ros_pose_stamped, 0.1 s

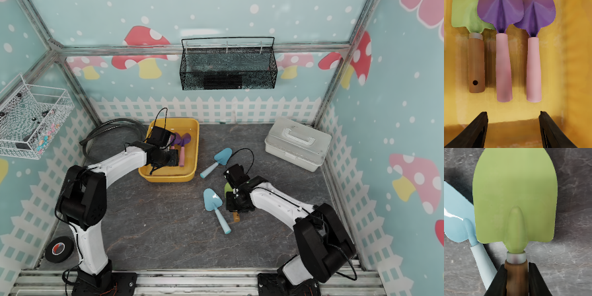R 255 -134 59, 22 17 -96, 4 -99 -16, 22. L 457 140 73, 47 -12 -88, -1 -99 13, 56. Camera -118 -86 887, 62 0 -78, 1 -100 0
right_pose: {position: {x: 0.2554, y: -0.1338, z: 0.0587}, orientation: {x: -0.990, y: -0.012, z: -0.110, w: 0.083}}
right_gripper: {position: 0.0224}
left_pose: {position: {x: 0.4573, y: 0.1403, z: 0.0733}, orientation: {x: 0.969, y: 0.012, z: 0.241, w: 0.063}}
left_gripper: {position: 0.0565}

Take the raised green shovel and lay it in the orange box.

right_pose: {position: {x: 0.2682, y: -0.1038, z: 0.0906}, orientation: {x: -0.971, y: -0.006, z: -0.115, w: 0.208}}
right_gripper: {position: 0.0000}
left_pose: {position: {x: 0.4265, y: 0.1225, z: 0.0983}, orientation: {x: 0.956, y: 0.029, z: 0.217, w: 0.196}}
left_gripper: {position: 0.0577}
